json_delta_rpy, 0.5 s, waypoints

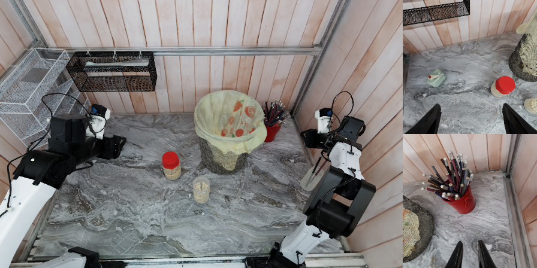R 432 -484 200, 80 19 -58, 5 -97 -24, 21. L 326 218 334, 78 -21 -59, -26 -97 -1, 75. Camera -121 -57 885, 64 -1 -77, -3 -100 -1

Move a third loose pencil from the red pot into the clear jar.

{"right": {"position": {"x": 76.4, "y": 32.9, "z": -24.7}, "rotation": {"roll": -0.1, "pitch": -10.1, "yaw": 13.6}, "grip": 0.21}, "left": {"position": {"x": 0.0, "y": 0.0, "z": -0.1}}}
